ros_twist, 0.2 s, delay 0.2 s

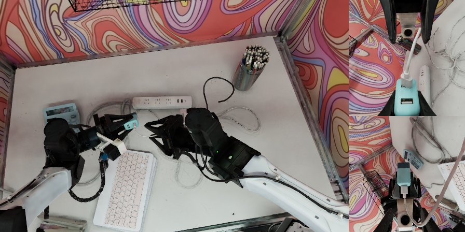R 329 28 213, 43 79 -43, -59 -12 -80, 39. L 379 90 174, 30 -95 -9, -57 -10 -81, 26. Camera 149 -10 792, 35 -5 -94, -15 -99 0

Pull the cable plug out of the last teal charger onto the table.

right_twist: {linear: {x: 0.034, y: 0.063, z: -0.035}, angular: {x: -0.01, y: 0.01, z: 0.00}}
right_gripper: {position: 0.039}
left_twist: {linear: {x: 0.000, y: 0.000, z: 0.000}, angular: {x: 0.00, y: 0.00, z: 0.00}}
left_gripper: {position: 0.000}
